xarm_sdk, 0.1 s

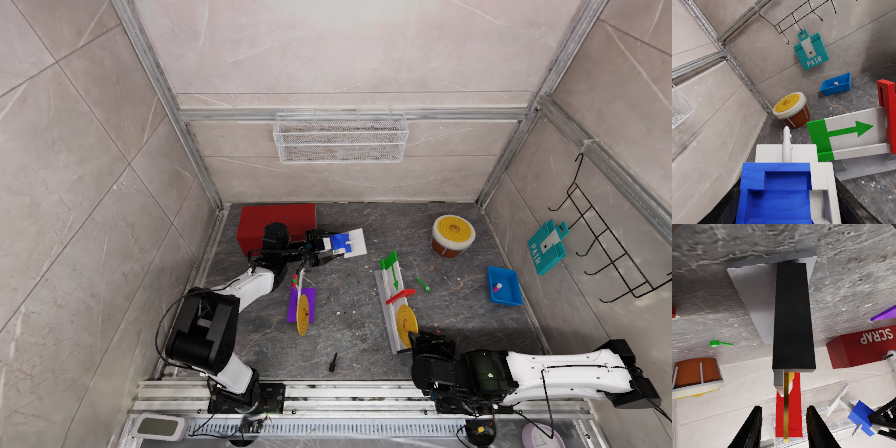R 130 -158 128, 74 24 -62, -14 97 20, 33. L 354 59 240, 25 -97 -8, -84 -18 -51, 56. Camera -116 60 901, 64 0 -77, 0 -100 0
right.set_servo_cartesian([129.7, -157.9, 128.4, 162.2, 49.1, 174.8])
right.set_gripper_position(300)
left.set_servo_cartesian([353.6, 59.2, 240.5, -98.5, -59.1, -158.3])
left.set_gripper_position(502)

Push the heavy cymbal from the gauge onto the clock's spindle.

right.set_servo_cartesian([131.9, -153.9, 122.4, 161.6, 47.6, 174.8])
right.set_gripper_position(303)
left.set_gripper_position(142)
